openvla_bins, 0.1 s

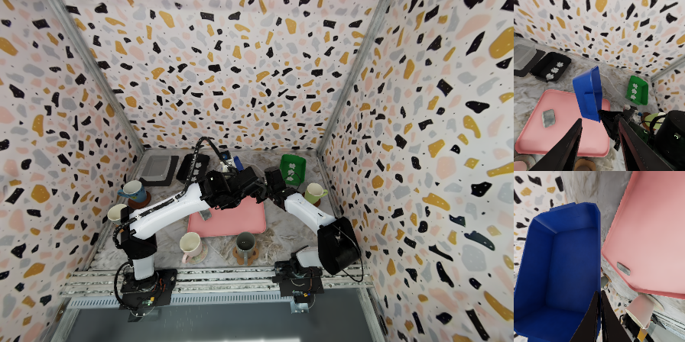R -48 83 865, -75 0 66, 16 97 19, 4. L -79 20 708, -4 -30 95, 96 -27 -5, 47. Camera 891, 5 -64 -76

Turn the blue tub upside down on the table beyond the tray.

128 130 129 126 129 127 0 127 127 129 128 128 128 126
